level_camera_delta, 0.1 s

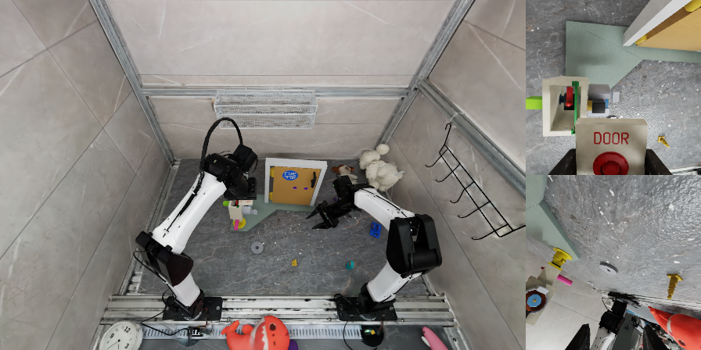R 200 774 403, -71 70 -9, 50 42 -76, 42. L -58 626 432, 15 94 31, 99 -14 -5, 49. Camera 901, 0 77 64, 100 0 0

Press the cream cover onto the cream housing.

R524510506517495487501 L463500513495506517457
